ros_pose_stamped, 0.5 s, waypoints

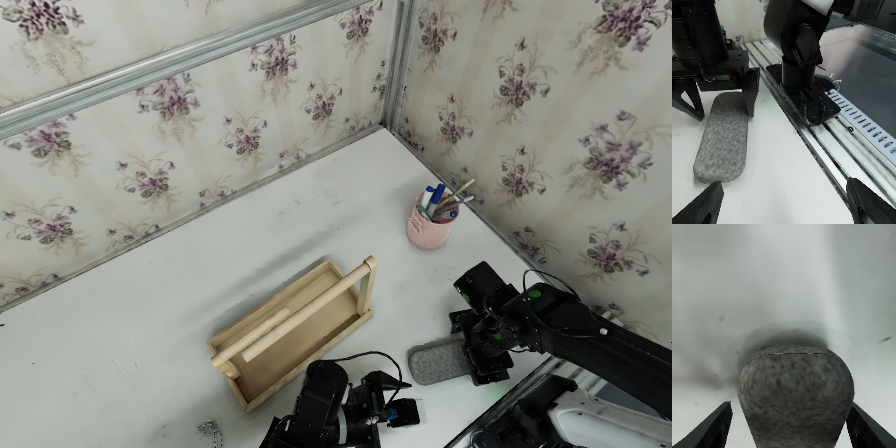R 151 -291 28, 5 12 -99, -93 37 0, 84. L 127 -118 99, -42 -82 -39, -89 45 1, 90. Camera 154 6 758, 44 -30 -85, -56 -83 0
right_pose: {position: {x: 0.1507, y: -0.2914, z: 0.0275}, orientation: {x: -0.560, y: 0.826, z: 0.036, w: 0.052}}
right_gripper: {position: 0.0837}
left_pose: {position: {x: 0.1267, y: -0.1183, z: 0.0995}, orientation: {x: 0.440, y: -0.708, z: 0.286, w: 0.473}}
left_gripper: {position: 0.0902}

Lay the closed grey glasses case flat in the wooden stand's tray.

right_pose: {position: {x: 0.1467, y: -0.2913, z: 0.0206}, orientation: {x: -0.565, y: 0.823, z: 0.040, w: 0.048}}
right_gripper: {position: 0.0823}
left_gripper: {position: 0.0901}
